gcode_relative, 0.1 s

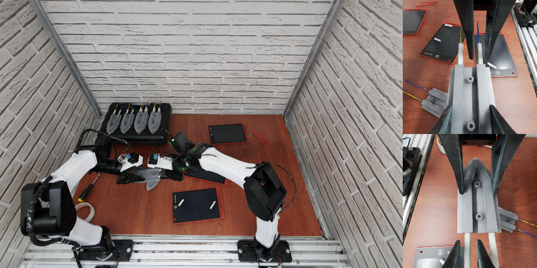R 250 96 164, -5 69 -72, 100 7 -1, 17. L 257 185 154, 6 -81 -58, -100 -8 1, 42. Camera -134 -58 910, 63 0 -78, 0 -100 1

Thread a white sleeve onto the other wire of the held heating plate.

T1 G91 G1 X0.0 Y-1.9 Z2.3 A0.0 B0.0 C0.0 S17.2
T2 G91 G1 X1.4 Y1.6 Z0.1 A0.0 B-0.4 C0.3 S0.0
